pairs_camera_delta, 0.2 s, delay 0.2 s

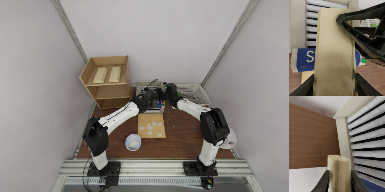R 68 -24 807, -69 -18 70, 52 54 66, 31. L 43 56 752, 23 1 97, 97 -10 -23, 70. Camera 795, -1 -64 -77

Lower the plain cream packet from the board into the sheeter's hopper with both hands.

R: position x=-15 y=-59 z=+46 rotation rx=+4.1 ry=-3.6 rz=+2.1 grip=-3 | L: position x=-10 y=-52 z=+51 rotation rx=+2.0 ry=-0.9 rz=+3.0 grip=-7
